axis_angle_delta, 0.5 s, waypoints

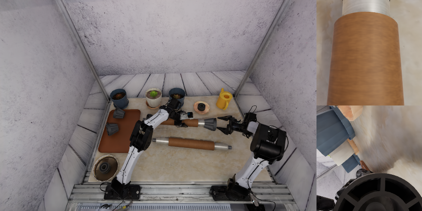R 409 -329 92, 53 76 -38, -58 0 -81, 67. L 435 -105 73, 2 -73 -69, -98 14 -17, 60. Camera -123 50 924, 65 5 -76, 1 -100 -5

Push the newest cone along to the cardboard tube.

right position: 0.1 -0.2 -0.1; rotation: -0.08 0.99 -0.14 3.5; gripper: 6.8
left position: 0.5 -0.2 0.3; rotation: -0.42 -0.68 0.60 1.6; gripper: 1.9
